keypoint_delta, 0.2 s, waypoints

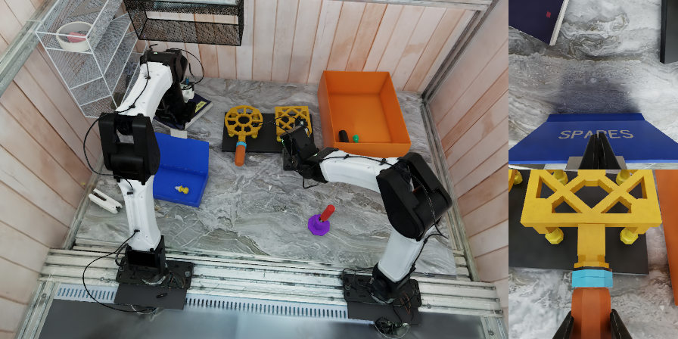R 144 822 557, 0 73 68, 100 -2 3, 28. L -212 754 609, 1 100 2, 98 0 -22, 0. Camera 894, 1 85 52, 100 -1 0

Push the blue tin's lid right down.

R498512503527498501470500499 L495498485500501505500501505
